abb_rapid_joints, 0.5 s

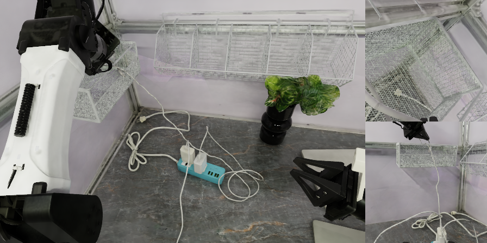R joints 26 104 44 80 -45 15, 347 -7 260, 31 92 25, 95 -31 -1, 30. L joints 15 113 140 -55 -13 -43, 502 474 411, 77 42 -48, 63 -57 52, 3. Camera 56 132 640, 69 23 -68, 24 -97 -7
T_ROB_R: MoveAbsJ [26.3,104.3,44.4,80.0,-44.5,15.2], vmax, fine, tool0;
T_ROB_R: g_MoveTo 29.9;
T_ROB_L: MoveAbsJ [14.7,113.3,140.1,-55.2,-12.9,-43.0], vmax, fine, tool0;
T_ROB_L: g_MoveTo 2.6;

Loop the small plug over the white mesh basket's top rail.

T_ROB_R: g_MoveTo 30.1;
T_ROB_L: MoveAbsJ [12.3,114.2,141.0,-60.6,-15.4,-43.6], vmax, fine, tool0;
T_ROB_L: g_MoveTo 0.0;
